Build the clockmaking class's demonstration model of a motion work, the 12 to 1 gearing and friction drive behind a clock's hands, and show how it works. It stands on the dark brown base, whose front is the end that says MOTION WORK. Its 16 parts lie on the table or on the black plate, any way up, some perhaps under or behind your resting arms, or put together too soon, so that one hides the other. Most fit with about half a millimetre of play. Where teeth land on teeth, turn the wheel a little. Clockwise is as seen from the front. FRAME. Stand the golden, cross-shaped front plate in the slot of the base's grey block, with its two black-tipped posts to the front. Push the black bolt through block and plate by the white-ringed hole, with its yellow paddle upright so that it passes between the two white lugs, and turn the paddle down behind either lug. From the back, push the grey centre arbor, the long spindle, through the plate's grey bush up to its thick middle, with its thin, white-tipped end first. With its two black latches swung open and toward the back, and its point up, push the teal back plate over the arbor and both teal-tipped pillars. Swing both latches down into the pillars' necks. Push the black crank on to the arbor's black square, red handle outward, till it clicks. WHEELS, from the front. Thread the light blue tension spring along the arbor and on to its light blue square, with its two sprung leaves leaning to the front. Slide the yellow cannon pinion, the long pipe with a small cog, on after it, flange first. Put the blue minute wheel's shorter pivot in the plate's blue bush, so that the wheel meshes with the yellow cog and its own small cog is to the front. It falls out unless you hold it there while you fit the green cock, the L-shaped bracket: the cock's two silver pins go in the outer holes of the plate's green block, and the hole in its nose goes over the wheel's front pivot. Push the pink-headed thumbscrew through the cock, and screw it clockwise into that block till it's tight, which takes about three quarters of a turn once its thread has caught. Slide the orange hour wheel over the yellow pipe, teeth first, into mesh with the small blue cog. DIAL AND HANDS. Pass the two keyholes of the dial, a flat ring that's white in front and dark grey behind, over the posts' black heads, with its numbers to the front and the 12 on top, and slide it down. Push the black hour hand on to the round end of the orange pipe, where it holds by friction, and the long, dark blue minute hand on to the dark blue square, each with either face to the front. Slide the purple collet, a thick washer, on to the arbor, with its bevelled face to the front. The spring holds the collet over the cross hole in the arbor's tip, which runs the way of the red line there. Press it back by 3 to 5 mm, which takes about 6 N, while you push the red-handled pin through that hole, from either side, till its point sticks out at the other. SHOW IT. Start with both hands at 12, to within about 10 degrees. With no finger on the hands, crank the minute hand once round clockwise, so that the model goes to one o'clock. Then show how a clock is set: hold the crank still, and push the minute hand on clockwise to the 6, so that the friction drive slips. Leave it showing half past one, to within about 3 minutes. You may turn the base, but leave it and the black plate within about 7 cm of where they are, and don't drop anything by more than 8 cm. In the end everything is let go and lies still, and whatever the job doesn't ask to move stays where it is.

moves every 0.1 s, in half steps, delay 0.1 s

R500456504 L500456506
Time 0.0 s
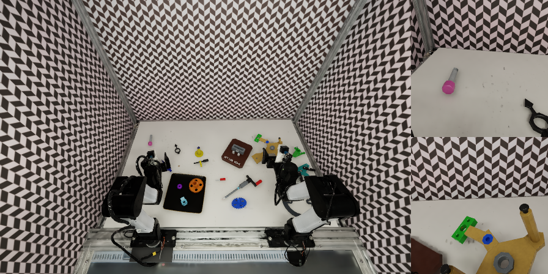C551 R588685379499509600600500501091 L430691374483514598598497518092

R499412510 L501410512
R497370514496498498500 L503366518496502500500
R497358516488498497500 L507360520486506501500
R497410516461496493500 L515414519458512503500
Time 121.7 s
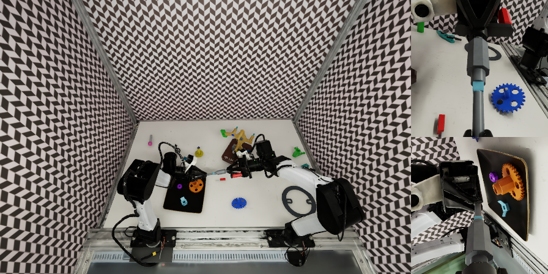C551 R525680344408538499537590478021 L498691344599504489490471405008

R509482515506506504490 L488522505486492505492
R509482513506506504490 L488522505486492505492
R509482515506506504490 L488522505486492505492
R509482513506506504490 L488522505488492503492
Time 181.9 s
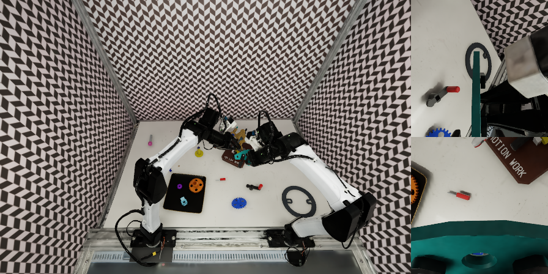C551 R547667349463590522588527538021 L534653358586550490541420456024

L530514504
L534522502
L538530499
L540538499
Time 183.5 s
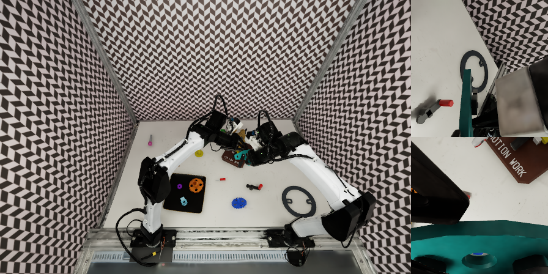C551 R547667349463590522589527538021 L542655358588547491539419456024

L510536495494500504500
R498500504 L508528493494500504500
R498498504 L504514498
R498500504 L500496504
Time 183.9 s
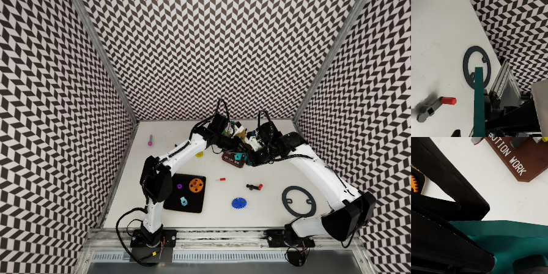C551 R548667349464591521589527538021 L543660357586549489541419458024

L498490504
L496490504
L496492502
L498492502
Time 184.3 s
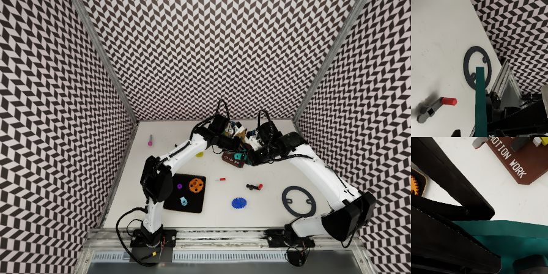C551 R547667349463590522588527538021 L544660357586549489541419458024

L498492500
L498492498
L500492498
L500494498
L498494498
L498492500
L498490498
L498490498
L498490498
L498490498
L498490498
L498490498
L498490496
L498490496
L498492498
L498496498
hold
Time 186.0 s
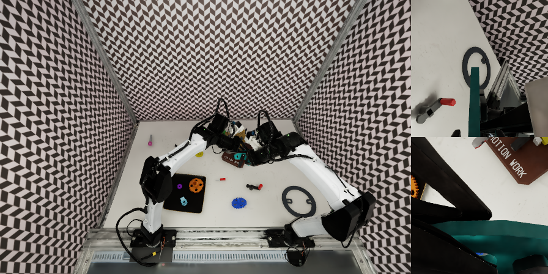C551 R547667349463590522588527538021 L544659357587549490540419458024

hold
hold
L500500500500502502475
L500500500500502500475
L502496498500502498491
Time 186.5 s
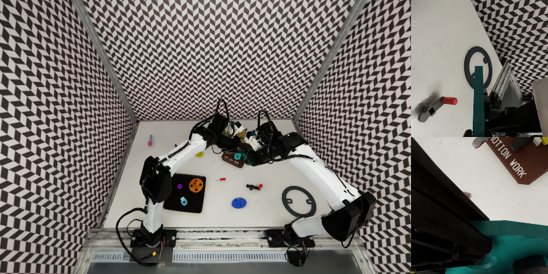C551 R547667349463590522588527539021 L543660357586550490542420458008

L504496500500502498493
L504496498500502498493
L504496500500502498493
L504496500
L504496500
L504496500
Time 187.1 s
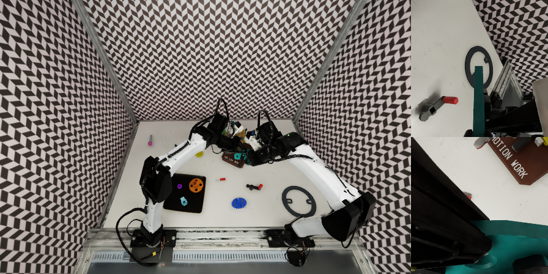C551 R547667349463590522588527539021 L543660357586550490542420458008

L504496500
L504498500
L504498500
L504498500
L504498500
L504498500
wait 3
R502500498500500500517
R502500498500500500517
R500500498500500500515
